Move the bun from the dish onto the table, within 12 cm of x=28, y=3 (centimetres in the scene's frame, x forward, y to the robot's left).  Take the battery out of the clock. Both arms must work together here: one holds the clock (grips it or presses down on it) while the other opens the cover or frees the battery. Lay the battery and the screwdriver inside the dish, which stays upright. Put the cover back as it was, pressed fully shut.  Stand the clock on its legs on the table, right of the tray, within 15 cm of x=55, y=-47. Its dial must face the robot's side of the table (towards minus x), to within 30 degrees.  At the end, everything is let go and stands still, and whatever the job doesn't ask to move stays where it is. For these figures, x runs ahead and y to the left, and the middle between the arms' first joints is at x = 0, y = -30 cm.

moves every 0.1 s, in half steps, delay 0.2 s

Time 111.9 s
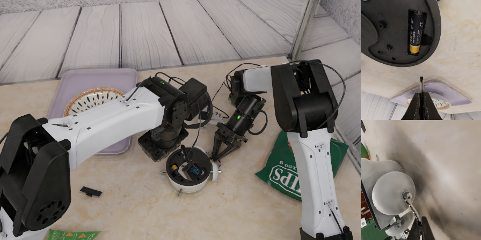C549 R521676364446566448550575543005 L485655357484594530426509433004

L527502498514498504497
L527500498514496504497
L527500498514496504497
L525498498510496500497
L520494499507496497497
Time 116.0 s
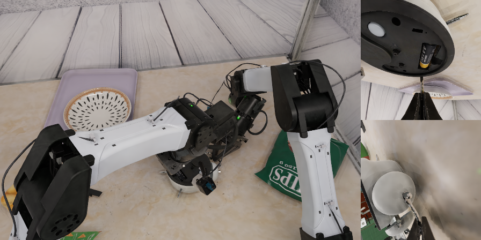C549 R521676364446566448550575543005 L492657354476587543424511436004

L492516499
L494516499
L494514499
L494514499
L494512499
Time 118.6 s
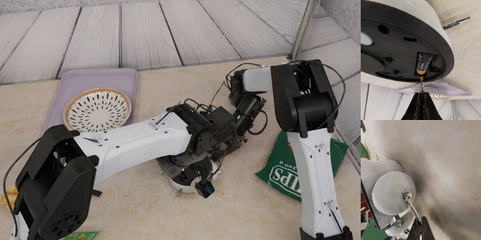C549 R521676364446566448550575543005 L491660354474586544425510435004

L500506500
L500506500
L500506500
L500506500
L500508500
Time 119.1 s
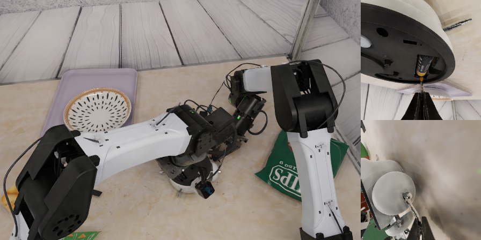C549 R521676364446566448550575543005 L491661354474586544425510435004

L498508502
L498508502
L498512502
L498518498496500497497
L501524494
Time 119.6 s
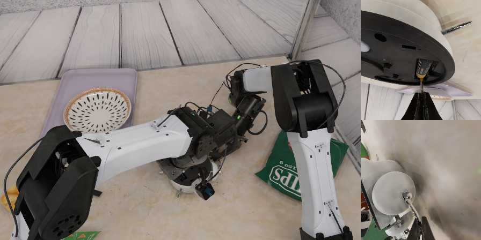C549 R521676364446566448551575543005 L492661354473585545424510436004

L501530492493500495497
L504536490493500495497
L504542488491500494497
L506548487489500494497
L506556485485500492497
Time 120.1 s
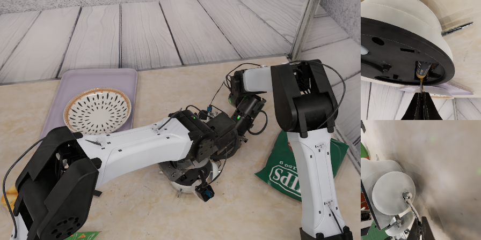C549 R521676364446566448551575543005 L492661354473584547423511437004

L506562485483500491497
L509570483481500491497
L509576481479500491497
L509582481479500491497
L511586480478500488497
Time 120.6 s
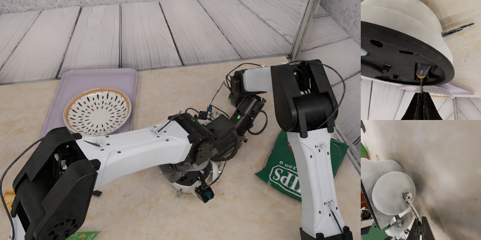C549 R521676364446566448551575543005 L492661354473583549423512437004

L511588480475500490497
L512594478475500490497
L512600478473500490497
L512602476473500490497
L510592477473500490497
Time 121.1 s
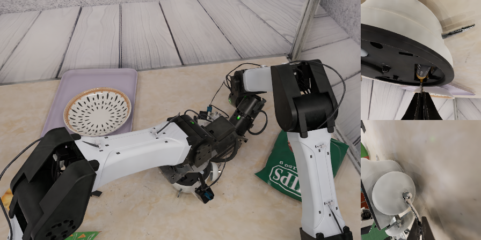C549 R521676365446566448550575543005 L492662353474583550423514438004

L510592477473500490497
L510592477473500490497
L510592477471500491497
L510590477471500491497
L510590477471500491497
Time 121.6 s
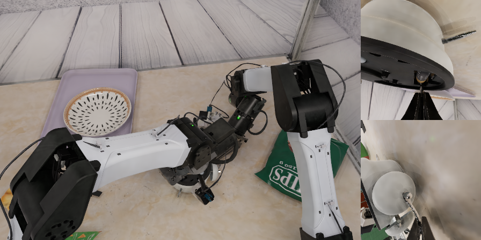C549 R521676365446566448550575544005 L492663353475583550423515438004

L510590477471500491497
L510590477471500491497
L510588477466502486497
L507586479460502482497
L507582479455504475497
L507580479450504470497
L507578479448506470497
L508574477448506470497
L508572477448506470497
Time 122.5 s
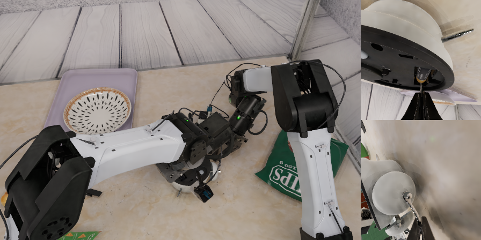C549 R521676365446566448550575543005 L492663354479586547423515438004

L508570477448506470497
L508568475450506470497
L508566473450508470497
L508564473452508472497
L509560471452508472497
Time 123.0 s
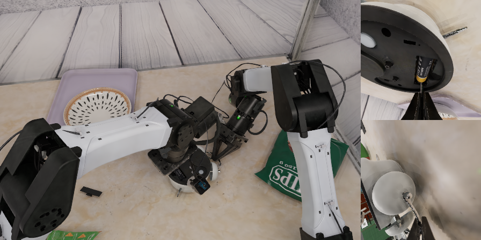C549 R521676364446566448551575542005 L491663355492594534424516437004

L511558471452508472497
L511556469452508472497
L511554467452510472497
L511552467452510472497
L512550465452512472497
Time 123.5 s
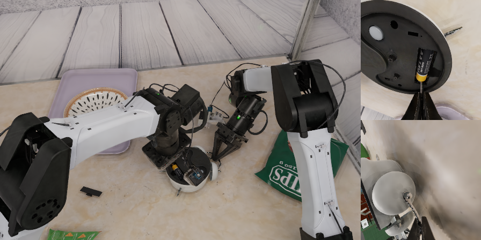C549 R521676364446566448552575541005 L490663356504598521425517436004

L512548463454512472497
L512544461453512474497
L514542462455512475497
L514538464455512475497
L514536462456512473497
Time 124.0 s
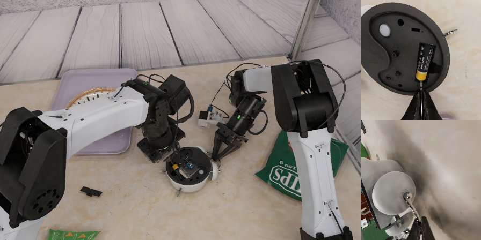C549 R521676364446566448551575542005 L490663356516598510426518436004

L514534462456512473497
L512532461457512475497
L510532461459514477497
R498498498494502497496 L508530461461514480497
R498498498494502497496 L508528461461514480497
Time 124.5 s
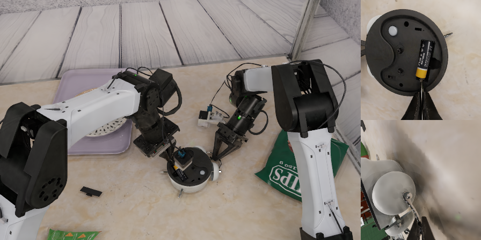C549 R522676365446567448549575545005 L490664357529595495427519434004

R498498498496502497496 L509524459461514480497
L509522459462512482497
L509520459462512482497
R496498499496504497496 L509516459468510487497
R496498501496504497496 L507512459473510490497
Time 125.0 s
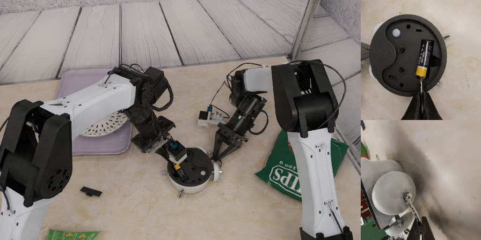C549 R522676364447567448549575545005 L490664357540590482427519435004

R496498501496504497496 L507508459477508492497
R495498503496506499496 L506506460477508494497
R493500505498506500496 L506504462479508495497
R493500505498506500496 L504500464479508495497
R493500505498506500496 L503500466479506495497
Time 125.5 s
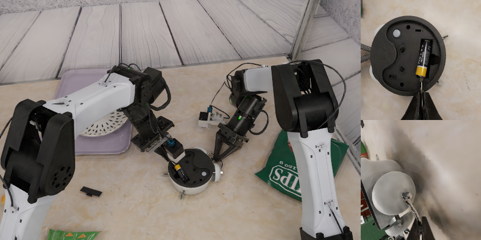C549 R522676364448567447549574545005 L490664357543588477426519435004

R493500505498506500496 L501500468479506495497
R493500505498506500496 L501500470481504495497
R493500505498506500496 L500500474481504495497
R493500505498506500496 L500498476483504495497
R493500505498506500496 L498498477483504495497
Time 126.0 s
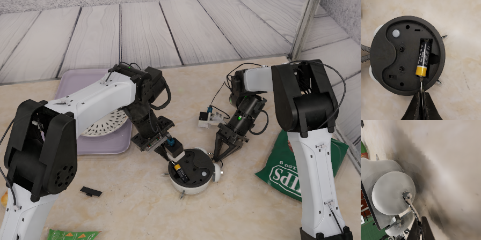C549 R522676364448567447549574545005 L490664357542587476425518436004

R493500505 L497498479485504496497
R493500507 L497498483485504496497
R493500507 L496496485485502496497
R493502507 L496496489486502496497
R493502509 L495494491486502496497
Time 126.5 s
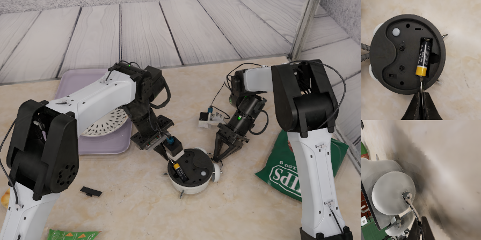C549 R522676363448566446551575543005 L490664357542587475425517436004

R493502507 L495494493488502496497
R494502509 L495494495490502496497
R494502509 L492492499490502496497
R494502509 L489486504494502499497
R494502509505500505496 L486482510498502500497
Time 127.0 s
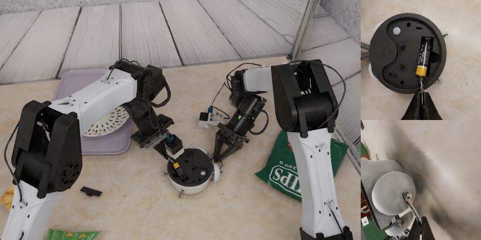C549 R522676363448566446552575542005 L490664358541587473425515436004

R494502509505500505496 L482476513502500502497
R497502508505498505496 L479470515506500503497
R497502506506498503496 L482474511
R497502506506498503496 L485480504
R497502506506498503496 L490484498
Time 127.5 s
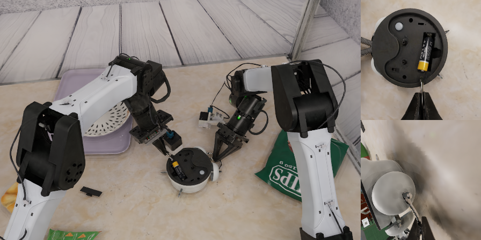C549 R522676364447566447552575541005 L488663361538589475424514436004

R497502506504498503496 L492482499
R499502504504496503496 L494482499497500495497
R499502504504496503496 L494482499497500495497
R499502504504496503496 L496482499497500493497
R499502504504496503496 L496484499497500493497
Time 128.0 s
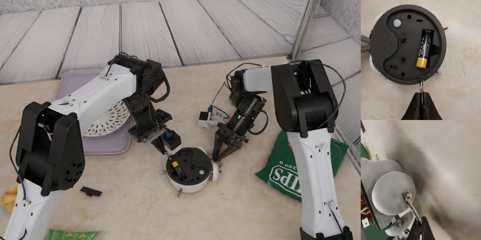C549 R522676364447566447552575541005 L487662361536590476424513436004

R499502504504496503496 L496486499497500493497
L496486499497500493497
L496486499497500493497
L496486499497500493497
L496486499497500493497
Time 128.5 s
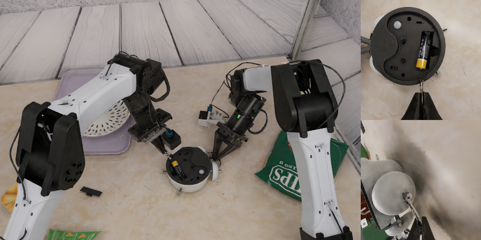C549 R522676365447567448552574542005 L487662361536590476424513436004

L496486497497500493497
L501486496497500493497
L507486495497502493497
L509488495
L509488495
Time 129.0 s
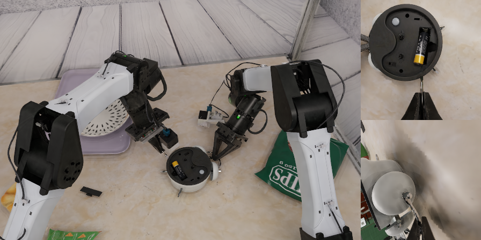C549 R522676365447567448551574543005 L486662362536590475424513436004

L507494495
L507496495
L507496495
L507496495
L507498495
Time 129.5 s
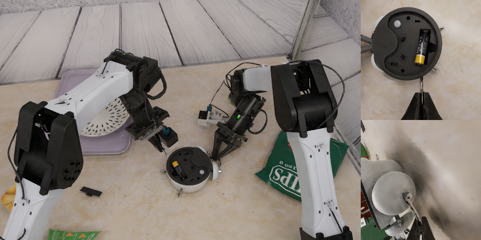C549 R522676365447567448550575544005 L486661362537590475424514436004

L507498495
L507498495
L498484502495486491497
L486472510492470487497
L475462516491458482497
L474440526495450479497
L478426539499448478497
L483426546502448476497
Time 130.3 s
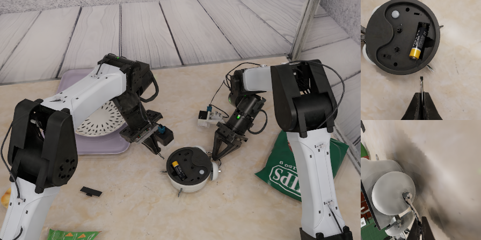C549 R521676365447567448550575543005 L482663362540588473431509429004

L479442553500448476497
L471460558496446475497
L467466568496446475497
L466466572498446475497
L468464574498448475497
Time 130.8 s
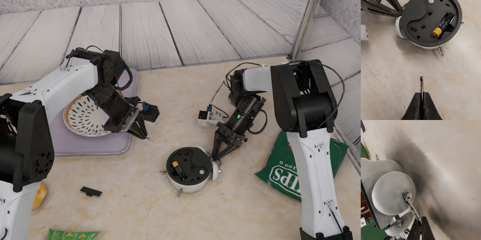C549 R521676365447566448550575543005 L473658371555583487462511408004

L470466572498450475497
L468468572498450475497
L468474574498450475497
L466478576496448477497
L464482575496448477497
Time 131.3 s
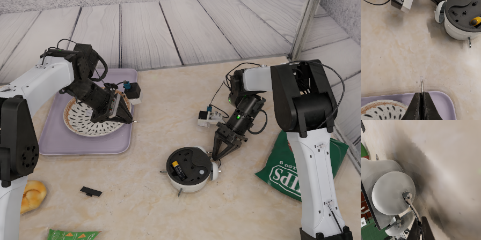C549 R521676365447566447550575543005 L462656384564577504495510401004

L463484579496448477497
L463490579494450477497
L464502577494454477497
L466512576495458479497
L472520575501468482497
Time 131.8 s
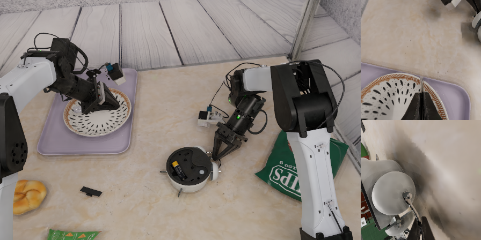C549 R521676365447566447551575543005 L452655396566572522528504404004

L477524571504478485497
L489510555508488489497
L493512547509494491497
L496512540509498491497
L495512542511500494497
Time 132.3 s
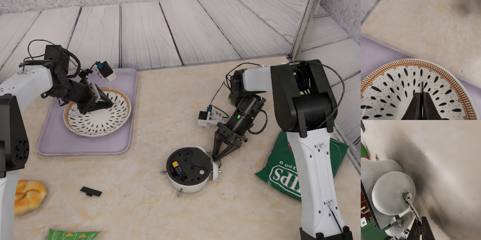C549 R522676364447566447551575543005 L445664406565570530545496411004

L495512534509500493497
L498510526509500493497
L501506520509500493497
L504502523511502494497
L505502521511502496497
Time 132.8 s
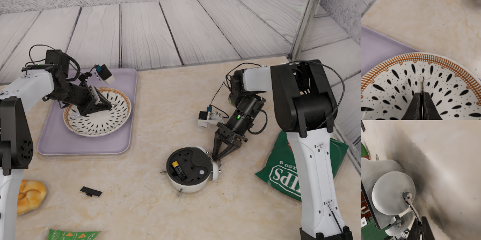C549 R522676364447566447551575543005 L443669409565570530546496411004

L505508517509502495497
L505506517511502496497
L505506517511502496497
L506506515511502496497
L506508511507502495497
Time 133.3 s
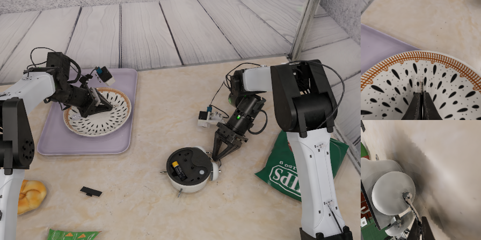C549 R522676364447566447551575543005 L443672410565569531546496411004

L507508509507502495497
L505504509507502495497
L505502509507502495497
L505500509507502495497
L507500509505502495497
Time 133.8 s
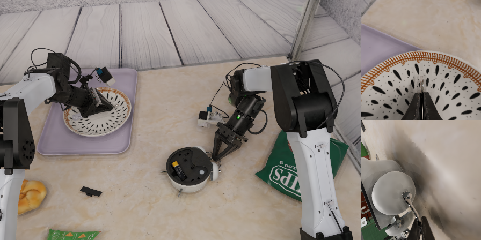C549 R522676364447566447551575543005 L443672411565569532546497411004

L507500509505502495497
L507500509505502495497
L507498509507502495497
L507494509507502495497
L505494509507500495497
L505494509507500497497
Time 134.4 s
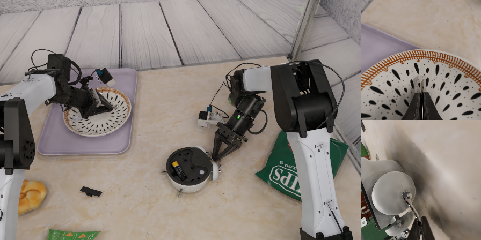C549 R522676364447566447551575543005 L443673411566569531546497411004

L505496507505500497497
L503494507
L503494507
L503494507
L505494507
L505494505
L503494507
L503494507
L505494505
L503494507
L503494507
L503494507
L505494505
L503494507505500497514
L503494507505500497506
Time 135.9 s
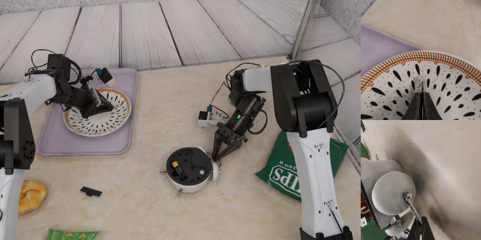C549 R522676364447566447551575543005 L443673411566568532546498411004

L503496505
L503496505
L504498503
L504498503
L504498503
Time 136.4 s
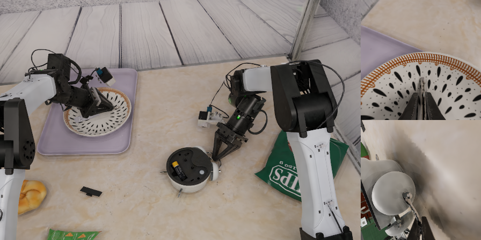C549 R522676364447566447551575543005 L443673411566567533545498411009

L502498502502500498508
L502498500502500498508
L502498500502500498505
hold
L504496503
L504496503
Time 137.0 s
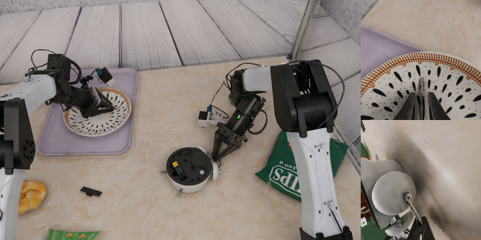C549 R522676364447566447551575543005 L443673411566567533545498411016

L502494502502500498509
L502496502502500498509
L502496502
L502496500
L504496501
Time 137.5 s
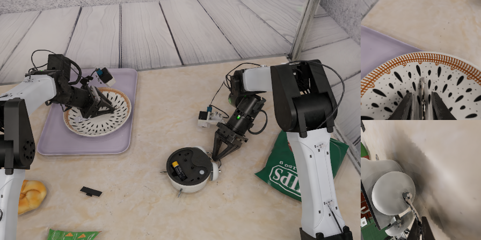C549 R522676364447566447551575543005 L443673412566567533545499411025

L502496500
L502476500
L502458500
L506438489
L509418479
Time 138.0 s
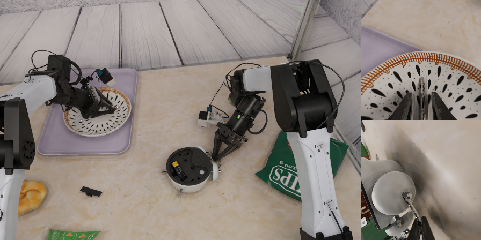C549 R522676364447566447551575543005 L443674411566567533545498411025

L517398466506502499500
L523384455508504499500
L534394451511512506500
L543416446513520510500
L556446440514532516500
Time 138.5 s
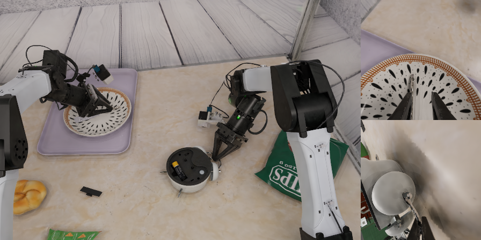C549 R522676364447566447551575543005 L443665406566568531545497411025

L564468431513540522500
L562478429516544529500
L556476430517544531500
L551472431519546531500
L549468433521546532500
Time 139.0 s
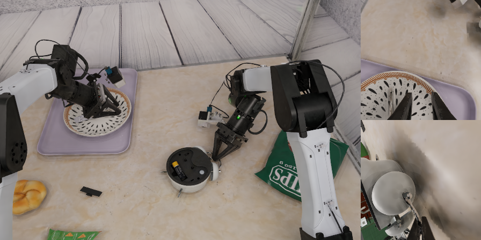C549 R522676364447566447551575543005 L454659395566572521527503404025

L547472431521546532500
L548474429519546533500
L546476428519546533500
L545476430519546533500
L541476430519546533500
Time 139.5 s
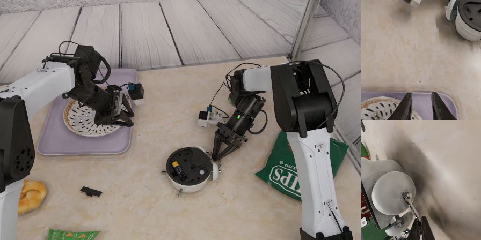C549 R522676364447566447551575543005 L465658383559580510498514401025

L541476432519546531500
L540476429519546531500
L538478429519546531500
L538476429519546533500
L537476431519546533500
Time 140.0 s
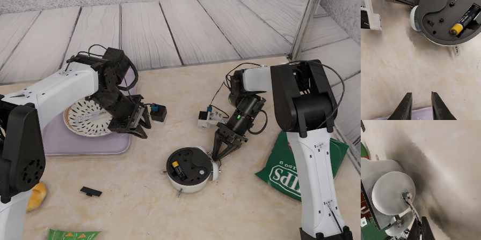C549 R522676364447566447551575543005 L476657372547588502467520408025

L534478437517544531500
L531476442518542529500
L516472464517530521500
L514472474517528521500
L514476478517526519500
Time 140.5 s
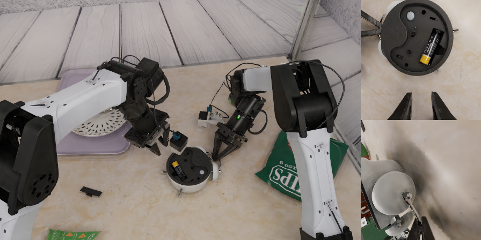C549 R522676364447566447551575543005 L486658359532595496439517422025

L511476483516522517500
L511488483514522516500
L510492485512520516500
L510496489510520516500
L505496493508516513500
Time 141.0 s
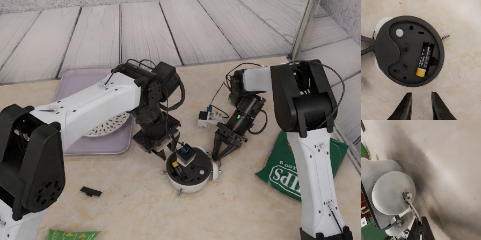C549 R522676364447566447551575543005 L490657355525597498428517432025

L503504492506514513500
L502512490506514515500
L506514489506516515500
L510514487505518517500
L506510491504514513500
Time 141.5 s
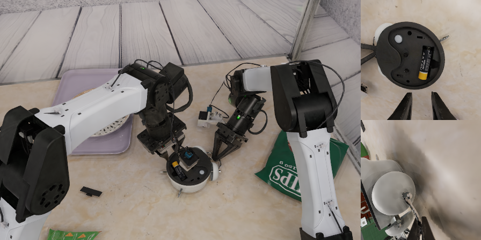C549 R522676364447566447551575543005 L492657355521598500423516439025

L501504494504510511500
L495500495503506509500
L495500495503504509500
L495500495503504509500
L495500495503504509500
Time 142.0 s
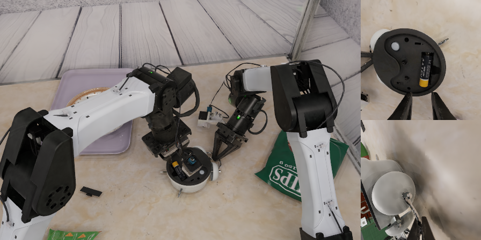C549 R522676364447566447551575543005 L494659354518598500419515443025

L495500495503504509500
L495500495501504508500
L495500495501504508500
L497500495501504508500
L497500495501504508500
L495500495501504506500
L495500493503504507500
